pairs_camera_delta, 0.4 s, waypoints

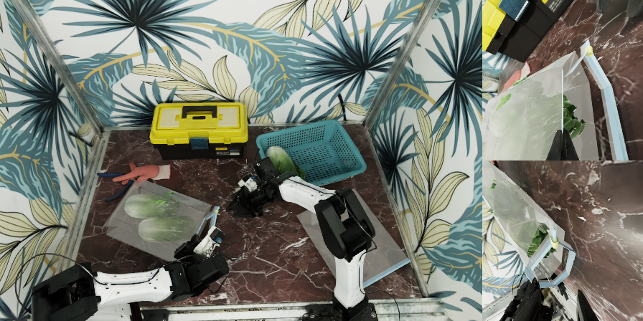R -30 170 983, -80 48 36, 60 59 54, 33. L -143 242 924, -10 -45 89, 69 61 39, 1. Camera 996, 1 -56 -83

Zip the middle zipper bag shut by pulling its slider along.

R: position x=-11 y=-7 z=+10 rotation rx=-4.2 ry=+1.2 rz=-0.7 grip=+1 | L: position x=+3 y=-1 z=-1 rotation rx=+0.0 ry=+1.0 rz=-0.6 grip=-1
